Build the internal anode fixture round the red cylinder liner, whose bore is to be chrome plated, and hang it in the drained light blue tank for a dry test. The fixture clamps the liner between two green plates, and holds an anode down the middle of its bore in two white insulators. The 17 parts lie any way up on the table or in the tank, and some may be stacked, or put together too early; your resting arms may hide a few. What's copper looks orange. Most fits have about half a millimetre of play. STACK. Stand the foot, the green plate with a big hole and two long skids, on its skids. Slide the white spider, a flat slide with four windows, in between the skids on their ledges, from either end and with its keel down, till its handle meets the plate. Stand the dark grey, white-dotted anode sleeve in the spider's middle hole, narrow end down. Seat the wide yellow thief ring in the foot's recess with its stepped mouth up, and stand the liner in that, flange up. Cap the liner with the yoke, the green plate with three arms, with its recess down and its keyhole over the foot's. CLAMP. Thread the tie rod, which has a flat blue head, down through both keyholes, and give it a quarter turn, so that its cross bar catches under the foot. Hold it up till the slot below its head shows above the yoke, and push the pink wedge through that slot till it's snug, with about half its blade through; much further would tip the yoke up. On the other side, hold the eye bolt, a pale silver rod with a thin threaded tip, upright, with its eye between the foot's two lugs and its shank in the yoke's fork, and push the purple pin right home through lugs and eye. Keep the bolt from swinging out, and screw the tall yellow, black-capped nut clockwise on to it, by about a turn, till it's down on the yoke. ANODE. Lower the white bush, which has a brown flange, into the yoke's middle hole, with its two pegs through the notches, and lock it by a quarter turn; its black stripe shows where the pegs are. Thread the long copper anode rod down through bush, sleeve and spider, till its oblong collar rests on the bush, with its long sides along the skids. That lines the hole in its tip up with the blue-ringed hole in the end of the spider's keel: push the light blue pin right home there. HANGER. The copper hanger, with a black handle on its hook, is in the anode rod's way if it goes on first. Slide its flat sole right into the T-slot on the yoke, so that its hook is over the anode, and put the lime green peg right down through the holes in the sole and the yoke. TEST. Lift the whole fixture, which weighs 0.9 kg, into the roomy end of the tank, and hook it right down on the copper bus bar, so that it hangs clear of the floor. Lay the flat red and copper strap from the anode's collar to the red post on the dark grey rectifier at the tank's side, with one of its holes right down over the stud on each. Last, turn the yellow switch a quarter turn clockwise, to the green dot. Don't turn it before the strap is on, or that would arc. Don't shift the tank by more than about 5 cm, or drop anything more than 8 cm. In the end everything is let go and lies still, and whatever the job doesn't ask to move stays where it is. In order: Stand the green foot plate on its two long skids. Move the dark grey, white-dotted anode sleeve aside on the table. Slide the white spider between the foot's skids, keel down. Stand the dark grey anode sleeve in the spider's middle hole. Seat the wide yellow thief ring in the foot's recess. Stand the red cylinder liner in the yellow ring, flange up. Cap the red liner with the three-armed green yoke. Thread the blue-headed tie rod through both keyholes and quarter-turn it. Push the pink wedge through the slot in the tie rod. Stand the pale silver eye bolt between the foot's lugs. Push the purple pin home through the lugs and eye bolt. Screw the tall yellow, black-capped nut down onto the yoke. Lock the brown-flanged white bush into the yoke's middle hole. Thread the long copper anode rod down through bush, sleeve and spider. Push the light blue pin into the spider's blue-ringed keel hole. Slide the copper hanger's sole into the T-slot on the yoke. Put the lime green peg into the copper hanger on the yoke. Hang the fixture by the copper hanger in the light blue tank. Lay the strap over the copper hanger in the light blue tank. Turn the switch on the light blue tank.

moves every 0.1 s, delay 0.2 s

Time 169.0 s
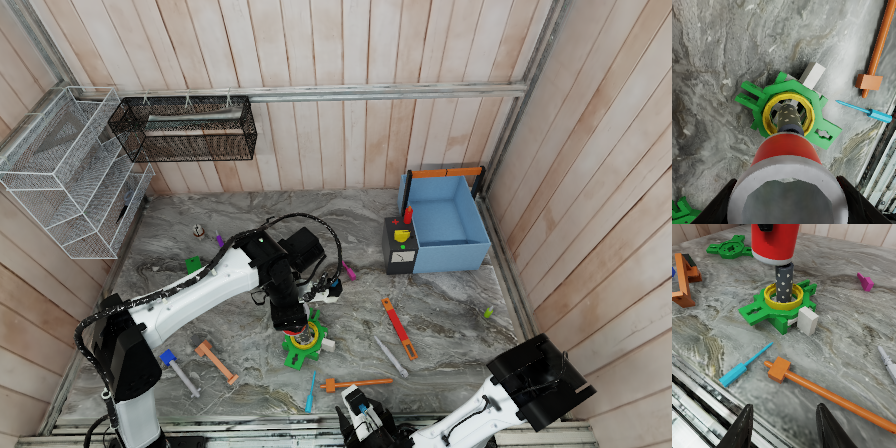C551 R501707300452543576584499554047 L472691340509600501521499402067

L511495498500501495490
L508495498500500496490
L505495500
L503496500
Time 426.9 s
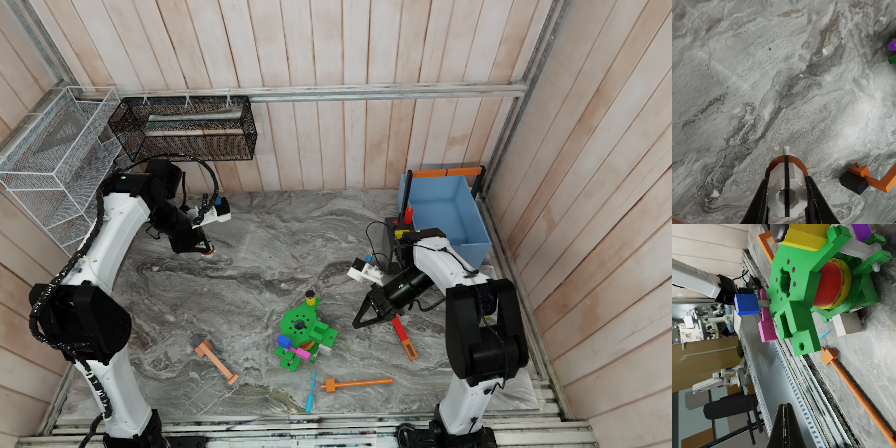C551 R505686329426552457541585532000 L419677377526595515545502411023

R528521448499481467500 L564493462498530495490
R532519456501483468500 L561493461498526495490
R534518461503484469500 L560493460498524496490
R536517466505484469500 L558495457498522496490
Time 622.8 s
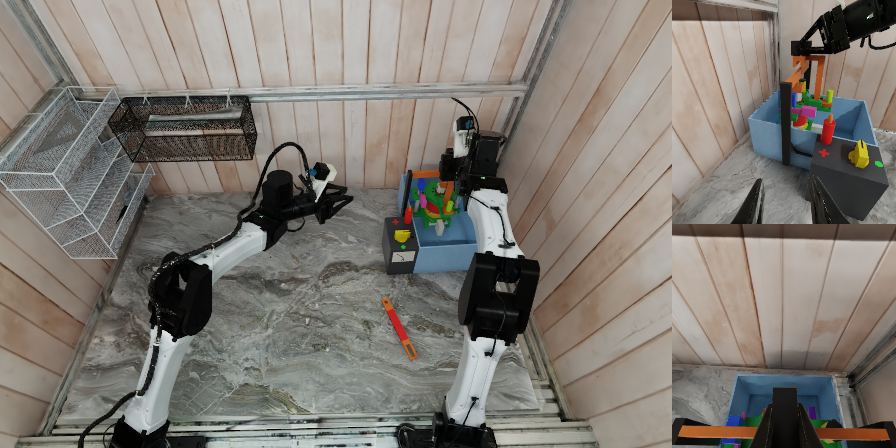C551 R569658436494542590600499507016 L504670415590512541541500409032

R500517500498500500490
R500518500
R500517500
R500519500498500499490
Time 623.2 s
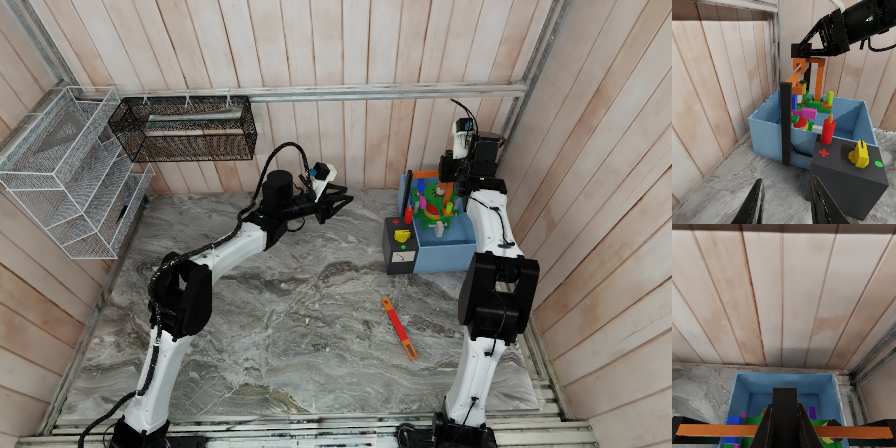C551 R569659436494543590600500507016 L504670415590512541541500409032

R501520500
R501516501
R500516501
R500516500
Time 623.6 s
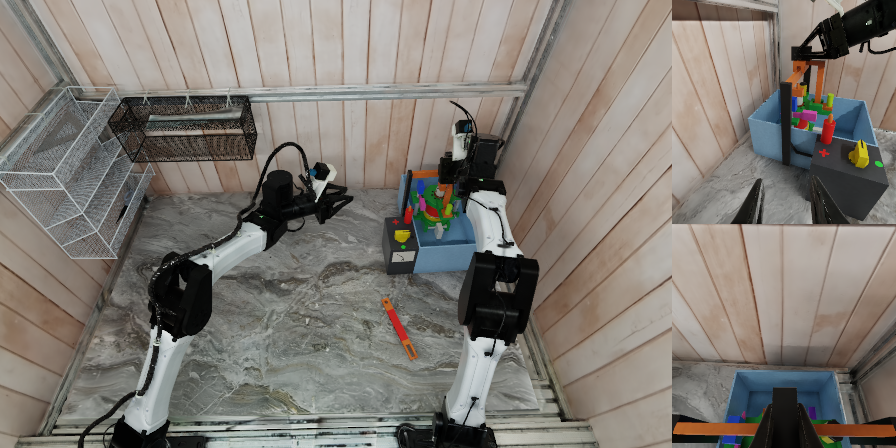C551 R569661436494544590600500507016 L504670415590512541541500409032

R500516500
R501515500
R501515500
R501514500
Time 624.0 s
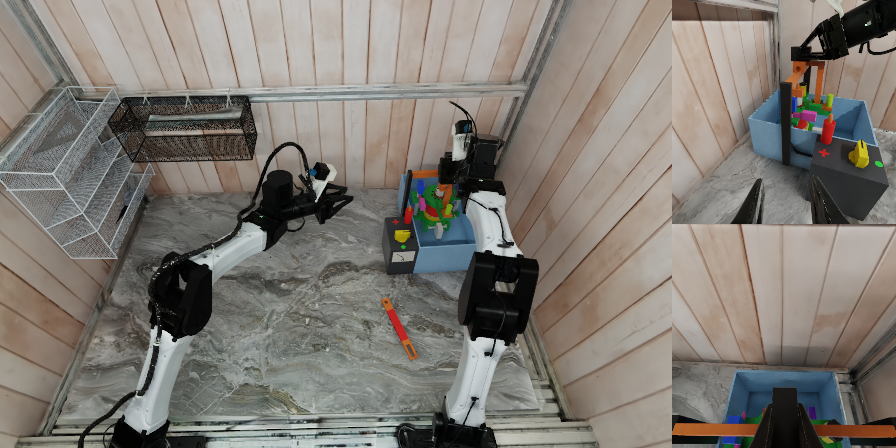C551 R569661436494543590600500507016 L504670415590512541541500409032

R500510500
R500507500
R501506500
R500506499
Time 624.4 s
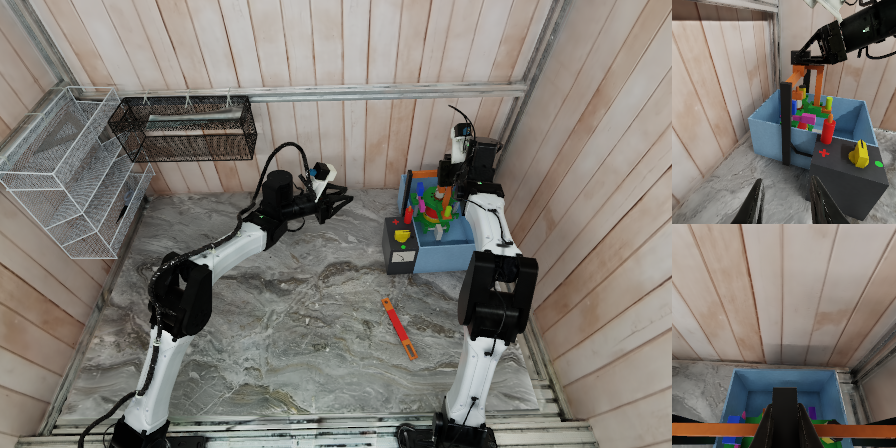C551 R569663436494543590600499507016 L504670415590512541541500409032

R500506499498500500531
R500506499498500500531
R500509498497500501524
R499524492489500502500
R498531490486500503500
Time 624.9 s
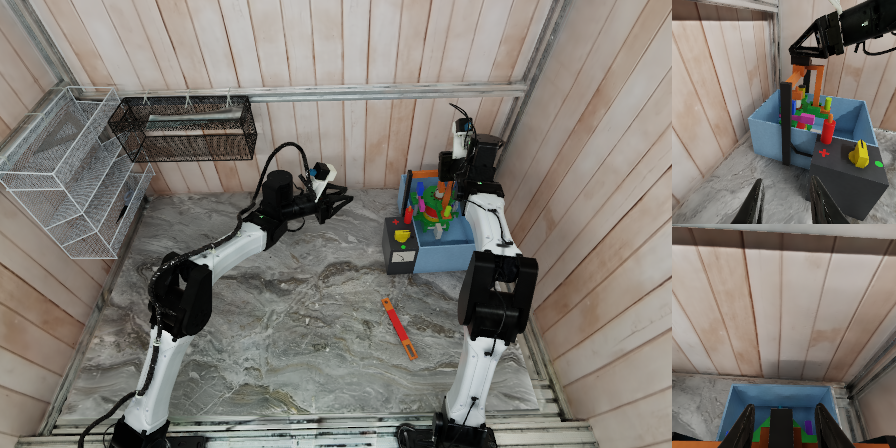C551 R569657438495535594600497507045 L504670415590512541541500409032

R498532490486500503500
R498531490486500503500
R499530490486500503500
R499527491488500502500
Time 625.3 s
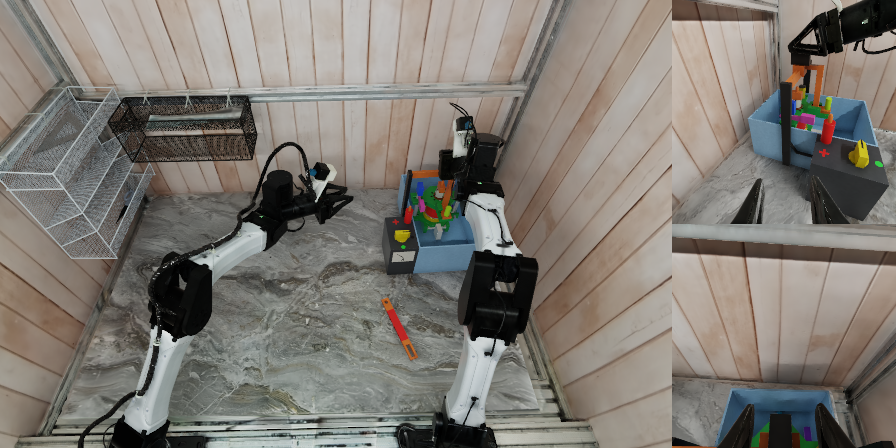C551 R569657438495534594600496507045 L504670415590512541541500409032

R499523493490500502500
R499517495492500501500
R500513496494500501500
R500509498496500501500
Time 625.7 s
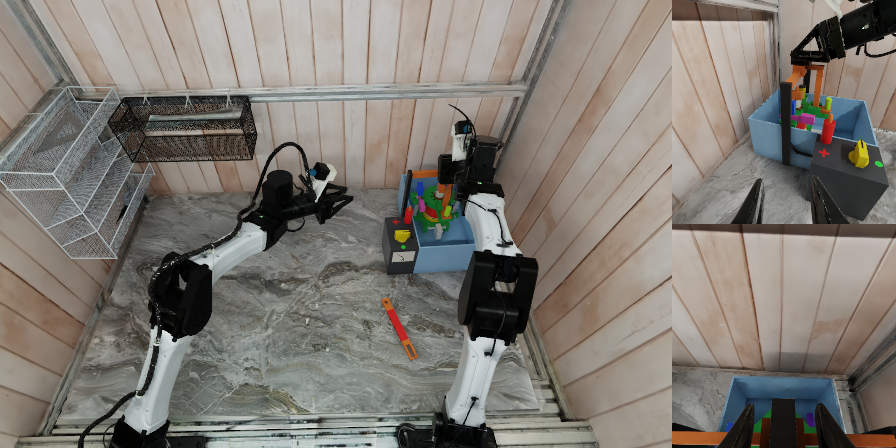C551 R569661437494541591600498507045 L504670415590512541541500409032

R500504500
hold
hold
hold
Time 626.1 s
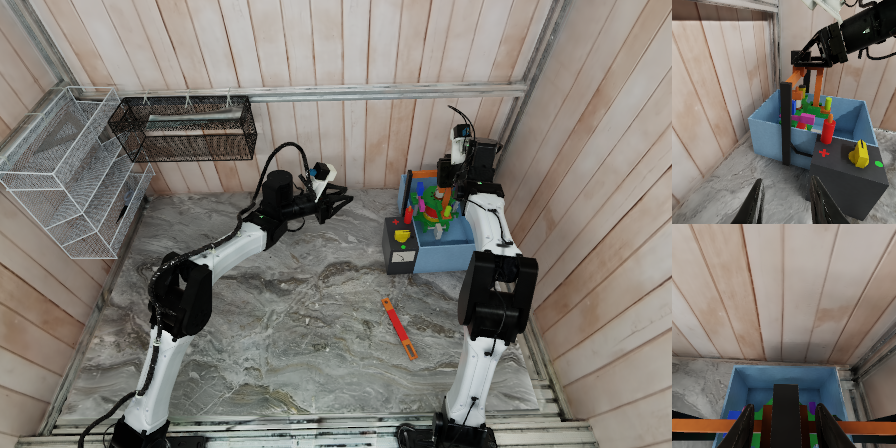C551 R569664435494545589600499507045 L504670415590512541541500409032

R500501502
R501502501
R501503501
R500503501
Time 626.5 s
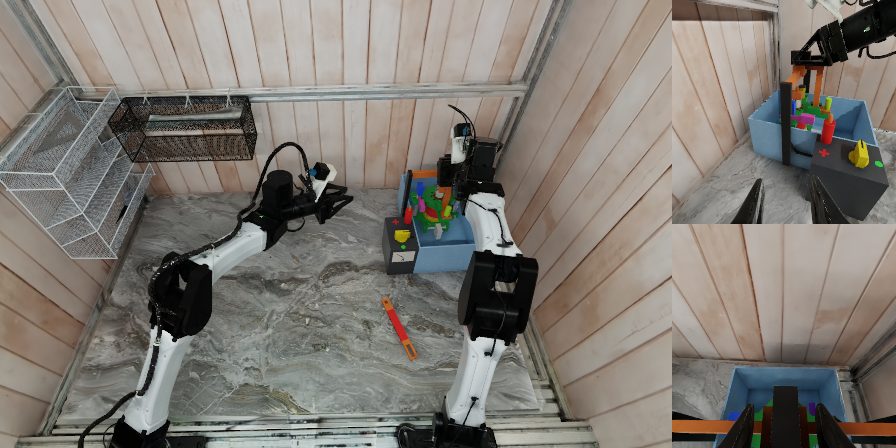C551 R569663436494545589600499507045 L504670415590512541541500409032

R499502501
R500502501
R500502501
R500502501
R500502501
R500502501
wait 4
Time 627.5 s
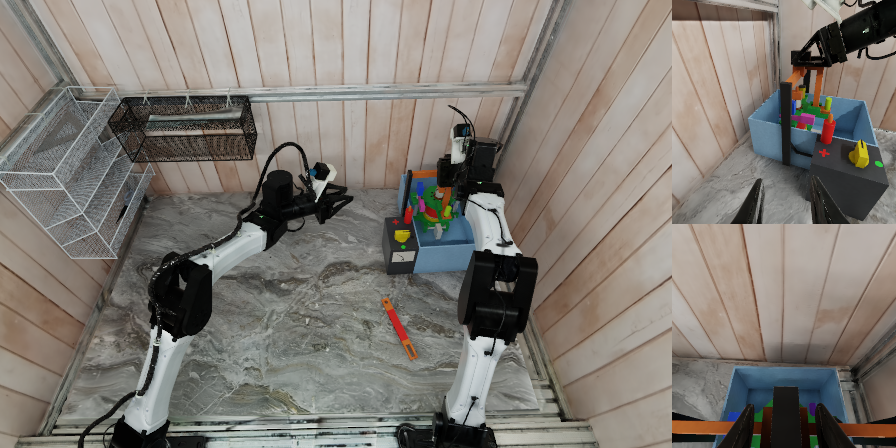C551 R569663436494545589600499507045 L504670415590512541541500409032

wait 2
R501494488
R502487476
R501479469
R501462465
R494457464501499499500
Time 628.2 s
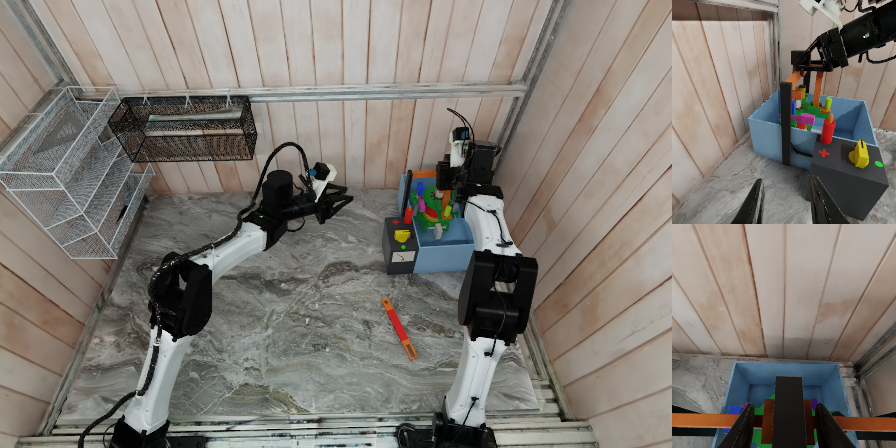C551 R568666434493546588600500508045 L504670415590512541541500409032

R486463463
R473486456496497499500
R464506451494495499500
R458520448493494499500
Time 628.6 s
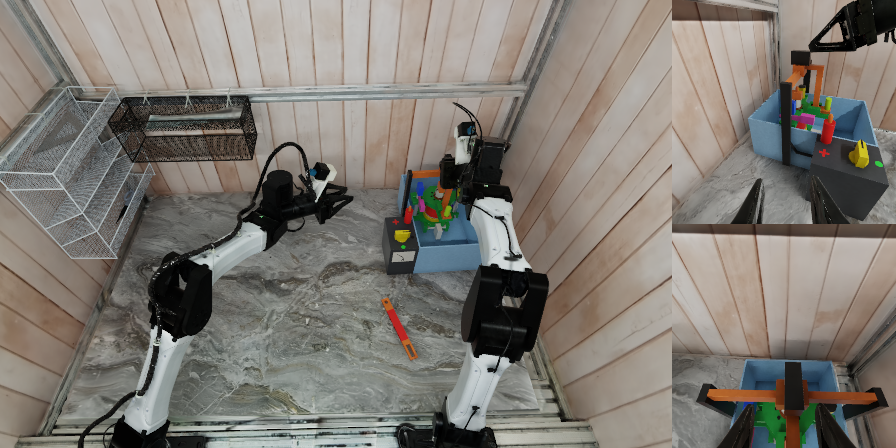C551 R567655426493544590600500508045 L504670415590512541541500409032

R461522448494495498500
R468519450497496497500
R472515452500497497500
R475514453501497497500
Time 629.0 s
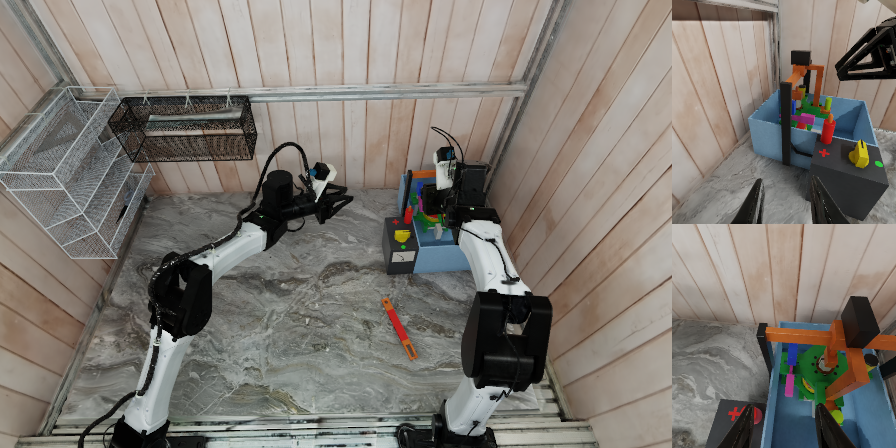C551 R553665410485553584599502516045 L504670415590512541541500409032

R476516453502497497500
R479518453502497497500
R481521453501497498500
R484523454501497498500
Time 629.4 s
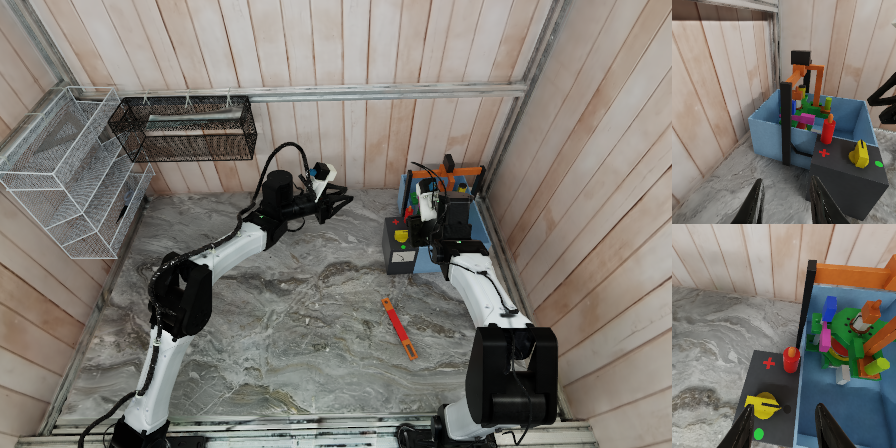C551 R544675394481556580598501522045 L504670415590512541541500409032

R485525455501497498500
R486528455501497498500
R488530455501497498500
R490532456501497498500
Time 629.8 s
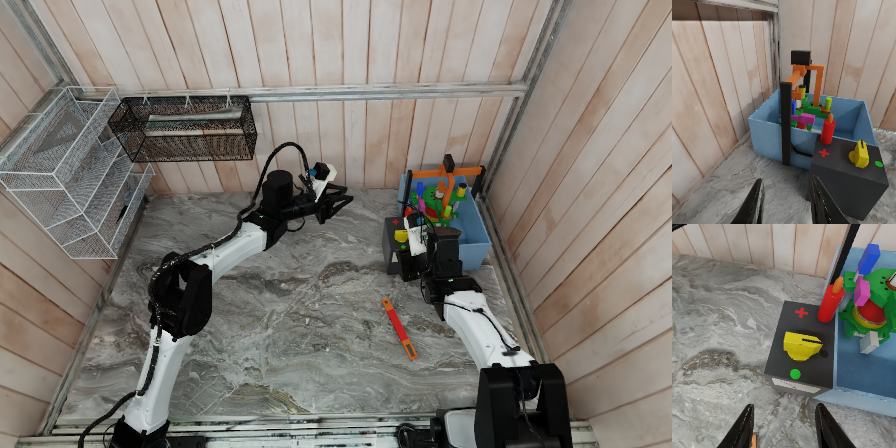C551 R537686378477559578596500528045 L504670415590512541541500409032

R492533458500498498500
R494535462500498498500
R496537466501498498500
R499534476
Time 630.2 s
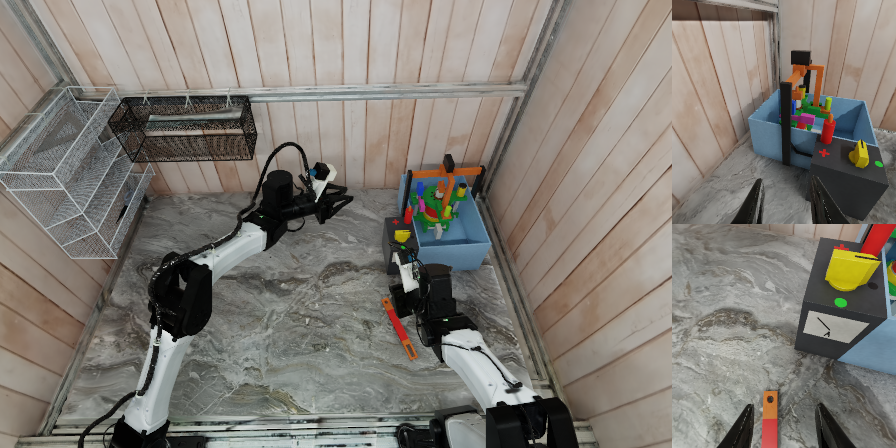C551 R533699363474562574594500533045 L504670415590512541541500409032

R500529486
R501519497504501499500
R501516502504502499500
R501508503504501500500
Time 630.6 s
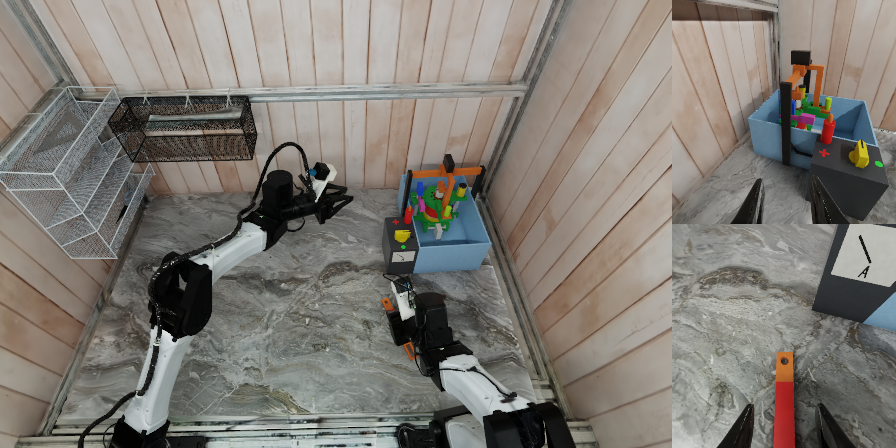C551 R532712354473564572593499536045 L504670415590512541541500409032

R501502502504501500500
R502496502504501500500
R502498500
R503501498
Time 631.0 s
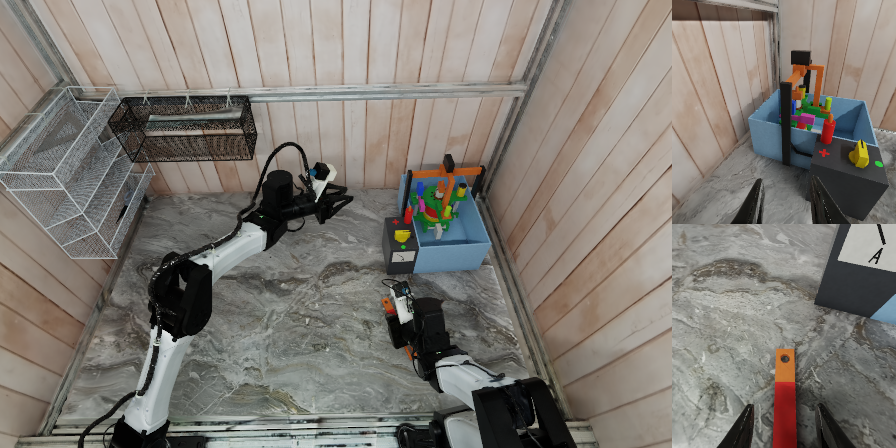C551 R532715354473562573593499536045 L504670415590512541541500409032

R502502497
R502502497
R502501498
R502500499
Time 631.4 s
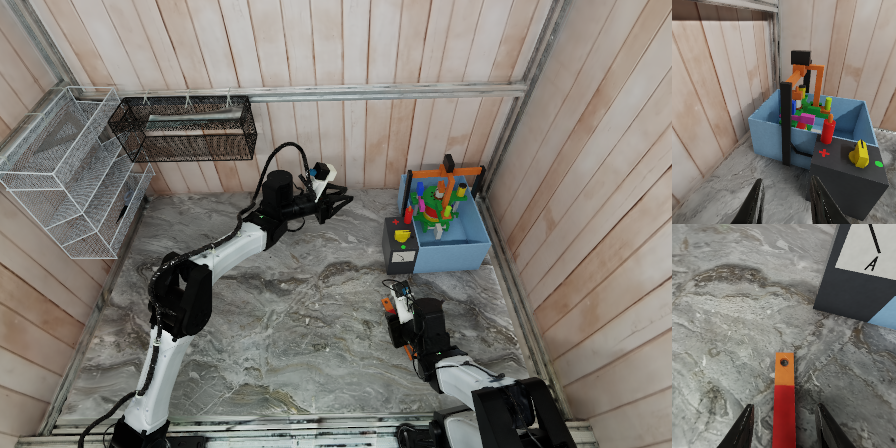C551 R532715354473561574593498536045 L504670415590512541541500409032

hold
hold
hold
hold
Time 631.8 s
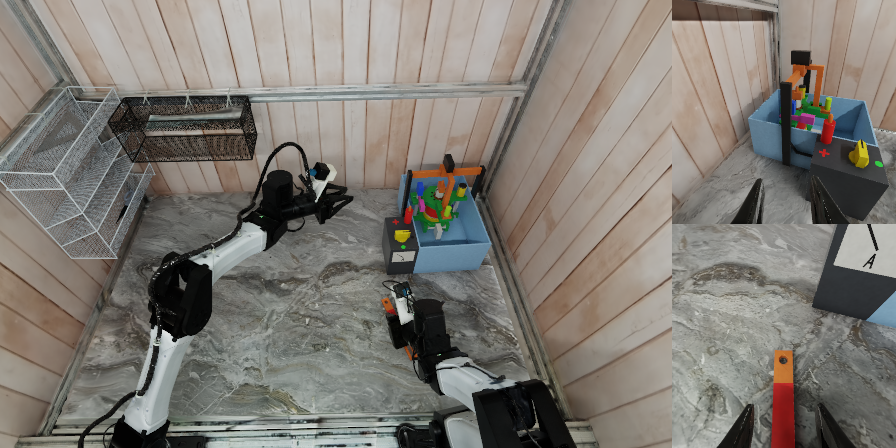C551 R532715354473561575594498535045 L504670415590512541541500409032

hold
R499507500
R499513501
R499519501
R499520502
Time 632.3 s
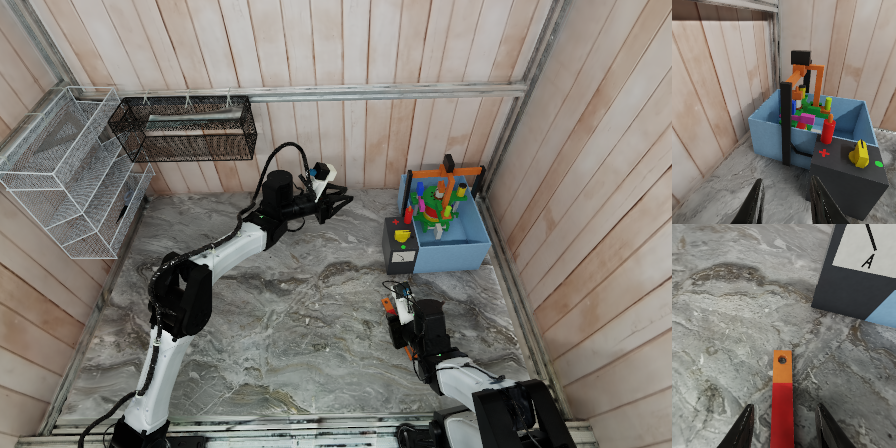C551 R532716354474561575594498535045 L504670415590512541541500409032

R499513505
R498506508504500501500
R498501507504500501500
R499501503
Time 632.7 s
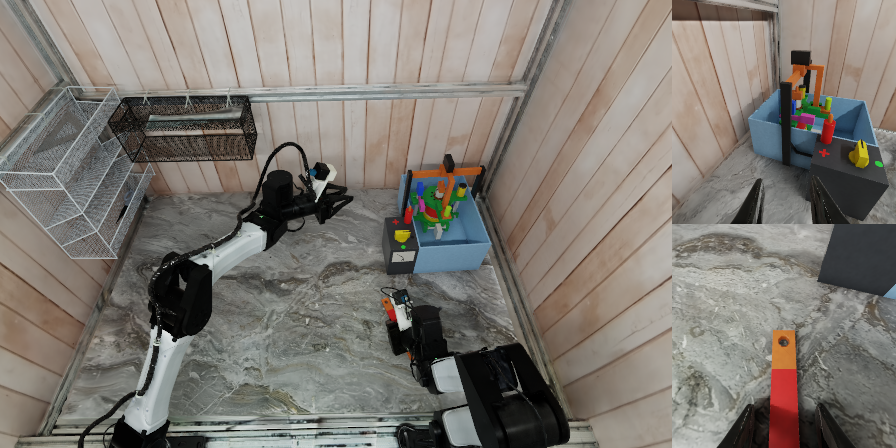C551 R533723353474564573594498535045 L504670415590512541541500409032

hold
hold
hold
R500502501
